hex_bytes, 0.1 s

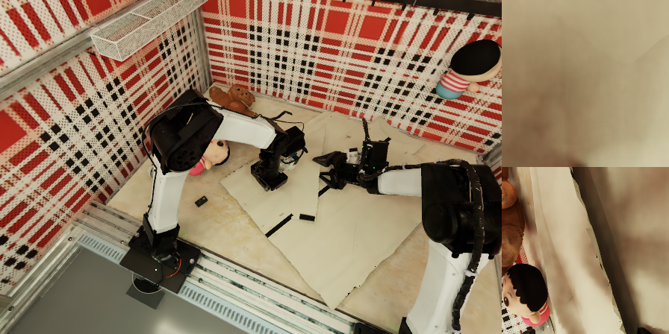R 224 656 495, -66 50 56, 34 87 -36, 59. L 51 678 429, 0 100 0, 62 0 -79, 0. Camera 700, 0 80 60, 100 0 0

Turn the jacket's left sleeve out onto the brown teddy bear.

8277BB8127EB7F281A5E8800800800800800800FFF
